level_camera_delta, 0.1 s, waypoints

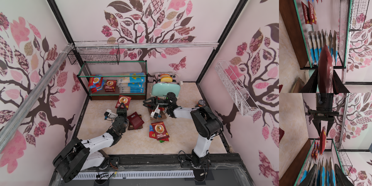R 33 672 461, -100 0 3, 0 -100 -2, 36. L -130 681 447, -5 4 100, 8 -100 4, 26. Camera 883, -1 77 64, 100 1 0

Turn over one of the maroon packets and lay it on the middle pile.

R542513506494512495501 L472508516498503501498
